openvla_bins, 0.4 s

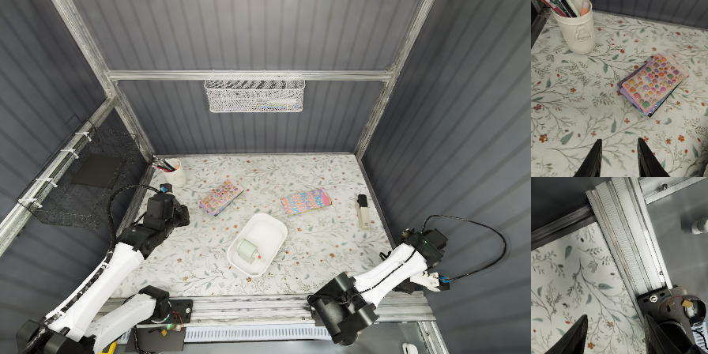R 409 327 688, 21 68 71, -36 73 -59, 52. L -309 121 798, -3 -17 98, 99 -16 0, 29. Camera 876, 0 -64 -77

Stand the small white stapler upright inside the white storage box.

131 163 101 128 152 159 143 128 128 128 128 128 128 83
